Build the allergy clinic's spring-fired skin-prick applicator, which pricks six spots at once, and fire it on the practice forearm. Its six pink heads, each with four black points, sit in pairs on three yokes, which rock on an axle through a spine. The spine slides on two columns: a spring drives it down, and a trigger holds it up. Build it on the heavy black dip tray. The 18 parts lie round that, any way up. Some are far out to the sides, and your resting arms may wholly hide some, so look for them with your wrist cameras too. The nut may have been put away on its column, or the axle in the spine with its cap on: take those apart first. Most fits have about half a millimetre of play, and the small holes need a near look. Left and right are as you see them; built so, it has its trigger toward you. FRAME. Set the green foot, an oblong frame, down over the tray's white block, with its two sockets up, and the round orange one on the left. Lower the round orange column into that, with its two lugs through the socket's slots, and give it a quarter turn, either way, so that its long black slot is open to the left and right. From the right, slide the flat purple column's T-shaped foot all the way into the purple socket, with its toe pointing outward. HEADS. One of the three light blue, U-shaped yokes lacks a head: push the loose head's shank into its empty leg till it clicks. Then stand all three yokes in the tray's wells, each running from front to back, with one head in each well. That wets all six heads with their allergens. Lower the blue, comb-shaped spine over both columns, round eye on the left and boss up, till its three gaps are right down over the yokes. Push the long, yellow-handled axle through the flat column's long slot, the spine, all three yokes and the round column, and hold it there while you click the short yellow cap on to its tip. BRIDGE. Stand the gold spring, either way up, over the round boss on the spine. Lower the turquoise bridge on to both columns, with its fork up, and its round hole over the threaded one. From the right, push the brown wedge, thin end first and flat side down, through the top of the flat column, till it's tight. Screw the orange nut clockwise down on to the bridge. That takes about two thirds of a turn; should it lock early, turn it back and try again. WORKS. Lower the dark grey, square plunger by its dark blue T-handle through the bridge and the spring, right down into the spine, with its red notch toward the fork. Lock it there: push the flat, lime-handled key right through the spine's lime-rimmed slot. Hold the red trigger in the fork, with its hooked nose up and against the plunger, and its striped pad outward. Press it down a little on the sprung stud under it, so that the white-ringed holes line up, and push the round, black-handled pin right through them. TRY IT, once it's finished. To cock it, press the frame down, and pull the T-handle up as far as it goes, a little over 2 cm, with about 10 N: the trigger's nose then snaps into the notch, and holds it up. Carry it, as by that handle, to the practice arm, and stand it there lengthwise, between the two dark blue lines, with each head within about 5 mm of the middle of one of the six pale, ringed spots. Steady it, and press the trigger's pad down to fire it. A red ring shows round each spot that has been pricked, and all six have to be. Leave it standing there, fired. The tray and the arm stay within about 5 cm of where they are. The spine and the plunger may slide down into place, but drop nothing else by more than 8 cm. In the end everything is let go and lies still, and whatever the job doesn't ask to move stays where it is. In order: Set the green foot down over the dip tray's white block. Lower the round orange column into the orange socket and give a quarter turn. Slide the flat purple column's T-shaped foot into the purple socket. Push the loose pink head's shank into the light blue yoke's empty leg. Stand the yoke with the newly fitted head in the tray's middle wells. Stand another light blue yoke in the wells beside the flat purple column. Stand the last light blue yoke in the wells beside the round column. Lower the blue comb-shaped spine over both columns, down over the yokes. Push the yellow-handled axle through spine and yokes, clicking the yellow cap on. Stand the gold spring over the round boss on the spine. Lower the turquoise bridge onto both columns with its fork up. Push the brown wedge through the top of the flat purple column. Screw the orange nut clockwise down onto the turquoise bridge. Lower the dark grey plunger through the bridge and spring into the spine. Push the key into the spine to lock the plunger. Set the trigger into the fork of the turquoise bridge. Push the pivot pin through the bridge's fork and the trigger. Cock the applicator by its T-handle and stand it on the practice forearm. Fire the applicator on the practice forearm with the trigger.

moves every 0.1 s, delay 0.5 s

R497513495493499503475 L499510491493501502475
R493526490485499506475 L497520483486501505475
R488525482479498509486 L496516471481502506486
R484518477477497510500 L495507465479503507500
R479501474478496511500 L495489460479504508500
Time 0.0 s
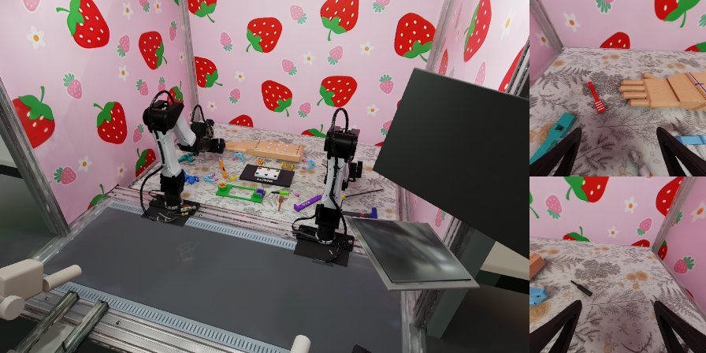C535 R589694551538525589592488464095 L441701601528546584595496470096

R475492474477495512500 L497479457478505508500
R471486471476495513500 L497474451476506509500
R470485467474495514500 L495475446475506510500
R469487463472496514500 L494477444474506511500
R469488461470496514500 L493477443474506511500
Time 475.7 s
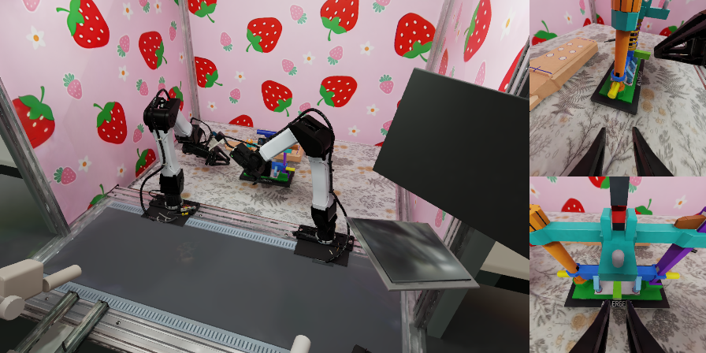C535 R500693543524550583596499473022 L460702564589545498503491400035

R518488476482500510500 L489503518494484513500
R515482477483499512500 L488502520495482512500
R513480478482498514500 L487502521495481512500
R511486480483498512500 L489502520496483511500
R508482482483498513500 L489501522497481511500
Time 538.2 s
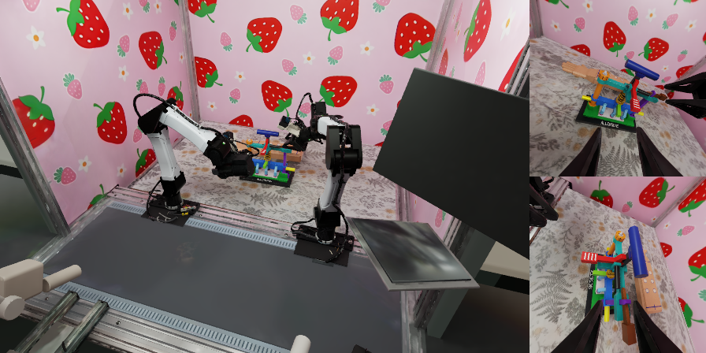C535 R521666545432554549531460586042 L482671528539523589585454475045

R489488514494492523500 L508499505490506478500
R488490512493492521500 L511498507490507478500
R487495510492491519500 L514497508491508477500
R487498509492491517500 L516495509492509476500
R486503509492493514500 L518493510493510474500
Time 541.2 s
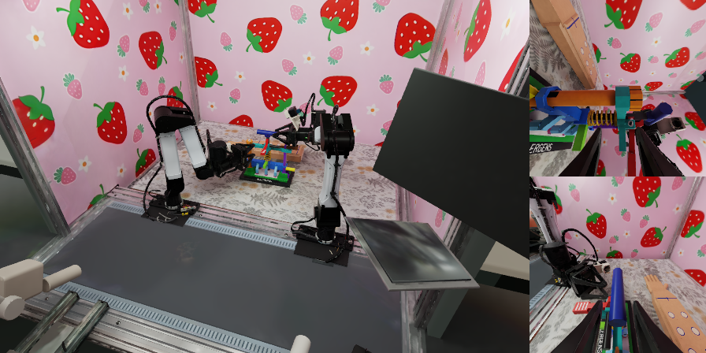C535 R510661556405511528529500596042 L489680554571498570500400497045

L502499500
hold
hold
hold
hold
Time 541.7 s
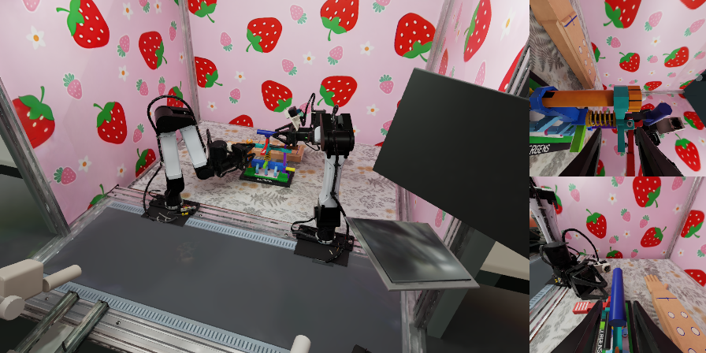C535 R510661556405511528529500596042 L490679554572497570499400497045

hold
R498499502501501500500 L501501501
R497498505 L503501502
R491499507501502500500 L505501504
R487500509 L507500507
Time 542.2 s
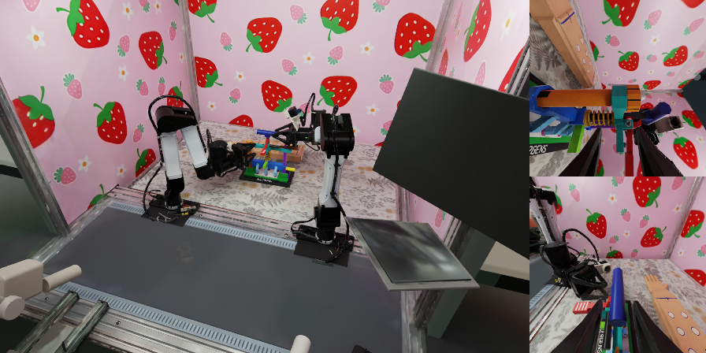C535 R510661556405511528529500596042 L490679554572496569498400497045

R484500509 L508500508
R485499508 L507500507
R489497508 L506502504
R491496507501502500500 L505502504
R493497507501501500500 L506502505
R493497506 L506502505
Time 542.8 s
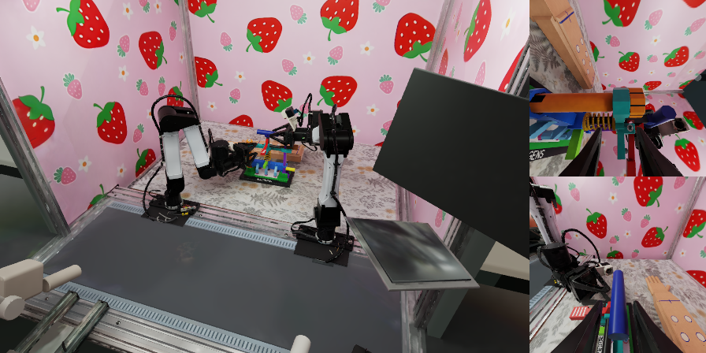C535 R506663557404511527528500596042 L492679556571496570498400497045

R496495506 L506503505
R498492506503501501500 L506503505
R500491506503501501500 L505503505499500502500
R501492506503501500500 L503505503
R501492505 L501507500499500504500
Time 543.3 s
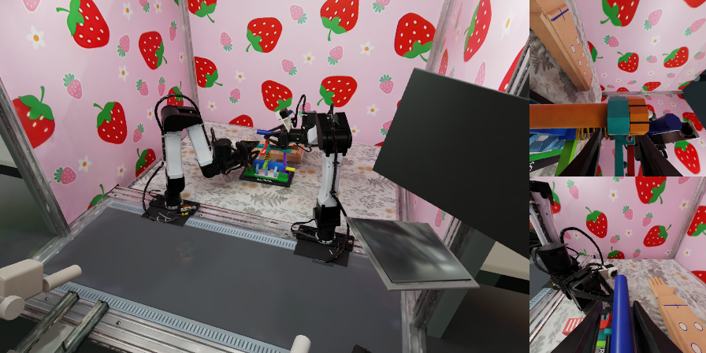C535 R501664557404511527527502596042 L494679559572495570497400496045

R501492505 L500509500498500504500
R501494504 L500508500498500504500
R501497503 L500507499499500503500
R501499501 L500505499
L500502500
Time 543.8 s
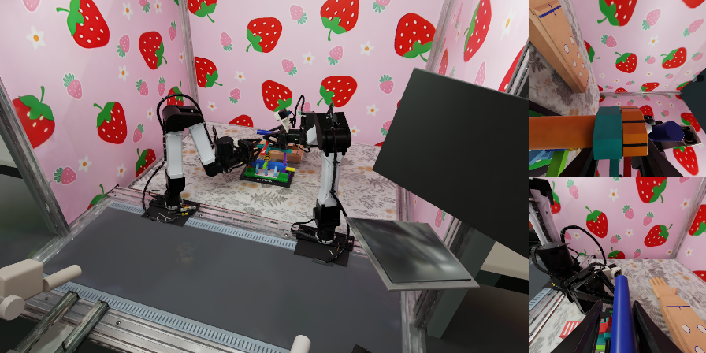C535 R501664558404511527527501596042 L496677560571494570496400496045

L500502500
hold
R501499500500501500460
R501498500501500501460
R500498500501500501480
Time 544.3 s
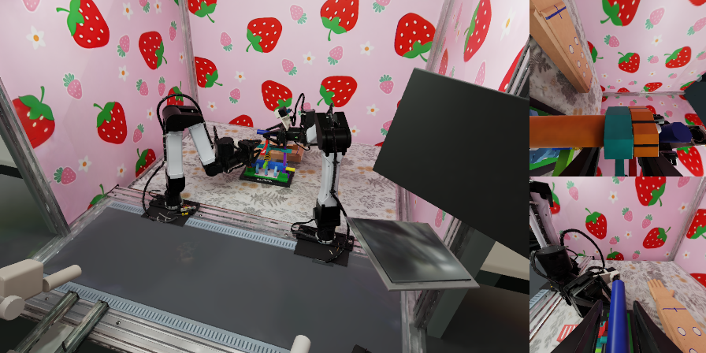C535 R501663558404511527528500596042 L496679561572496570498400497045

R500498500501500501482
R500498499501500501482
R500498500501500501482
hold
hold
